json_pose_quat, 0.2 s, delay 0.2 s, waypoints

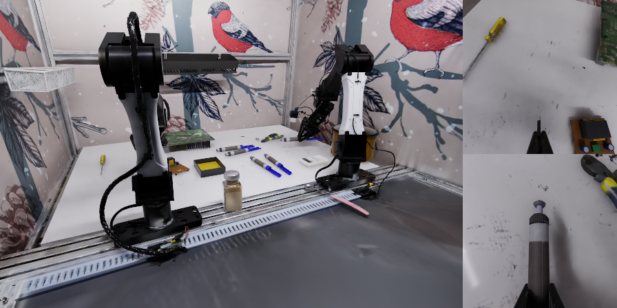R 345 -382 48, 30 45 -84, 90 -43 9, 18. L 333 298 95, 75 17 -64, 29 -95 9, 3. Camera -511 336 390, 85 -37 -37, -40 -92 0
{"right": {"position": [0.345, -0.382, 0.048], "rotation": [0.114, -0.806, -0.520, -0.260], "gripper": 0.018}, "left": {"position": [0.333, 0.298, 0.095], "rotation": [0.023, -0.893, -0.153, -0.424], "gripper": 0.003}}

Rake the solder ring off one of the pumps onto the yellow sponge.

{"right": {"position": [0.333, -0.333, 0.078], "rotation": [0.114, -0.805, -0.520, -0.262], "gripper": 0.000}, "left": {"position": [0.312, 0.263, 0.095], "rotation": [0.004, -0.899, -0.112, -0.424], "gripper": 0.000}}
